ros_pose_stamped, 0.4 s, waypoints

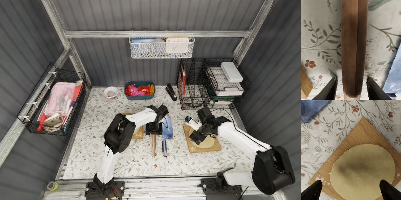R 261 -220 84, 27 9 -96, 70 -70 13, 88. L 301 38 17, -1 1 -100, -3 -100 -1, 46. Camera -117 65 882, 63 -1 -77, -2 -100 -1
right_pose: {position: {x: 0.2615, y: -0.2200, z: 0.0838}, orientation: {x: 0.912, y: 0.386, z: 0.141, w: 0.012}}
right_gripper: {position: 0.0878}
left_pose: {position: {x: 0.3007, y: 0.0384, z: 0.0175}, orientation: {x: -1.000, y: 0.014, z: 0.007, w: 0.005}}
left_gripper: {position: 0.0456}

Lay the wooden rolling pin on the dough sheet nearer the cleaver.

right_pose: {position: {x: 0.2616, y: -0.2200, z: 0.0838}, orientation: {x: 0.911, y: 0.386, z: 0.141, w: 0.012}}
left_pose: {position: {x: 0.3009, y: 0.0383, z: 0.0173}, orientation: {x: -1.000, y: 0.017, z: 0.006, w: 0.005}}
left_gripper: {position: 0.0189}
